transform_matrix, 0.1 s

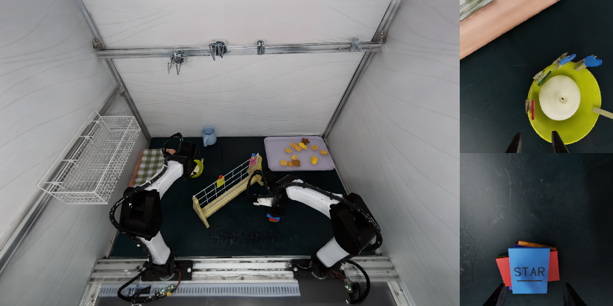R 229 -159 45, 2 1 -100, 95 -30 1, 46. L 419 270 117, 47 23 -85, 78 -56 28, 24. Camera -121 33 895, 64 1 -77, -1 -100 -2
right matrix: 0.297 0.955 0.018 0.229 0.955 -0.298 0.012 -0.159 0.017 0.014 -1.000 0.045; gripper: 0.046
left matrix: 0.415 0.778 0.471 0.419 0.795 -0.562 0.228 0.270 0.443 0.280 -0.852 0.117; gripper: 0.024

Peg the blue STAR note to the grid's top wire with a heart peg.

right matrix: 0.282 0.959 -0.008 0.222 0.959 -0.282 -0.013 -0.164 -0.015 -0.004 -1.000 0.047
left matrix: 0.394 0.801 0.451 0.421 0.793 -0.544 0.273 0.276 0.464 0.250 -0.850 0.108
